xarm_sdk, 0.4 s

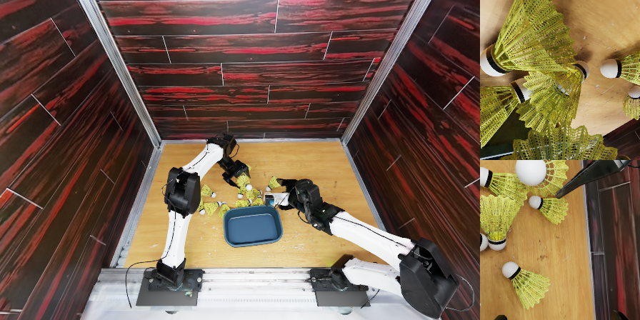R 307 -101 176, 75 45 -49, 57 -6 82, 65. L 379 45 118, -18 -54 -82, 62 -71 33, 62. Camera -118 45 884, 63 2 -77, 0 -100 -2
right.set_servo_cartesian([307.3, -101.0, 175.6, 120.7, -17.8, 110.9])
right.set_gripper_position(622)
left.set_servo_cartesian([379.2, 45.2, 118.0, 158.1, 27.4, 30.4])
left.set_gripper_position(599)

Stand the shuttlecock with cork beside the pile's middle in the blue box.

right.set_servo_cartesian([291.8, -31.1, 194.7, 122.5, -4.4, 130.6])
right.set_gripper_position(619)
left.set_servo_cartesian([372.6, 34.8, 132.8, 156.3, 30.7, 29.4])
left.set_gripper_position(550)
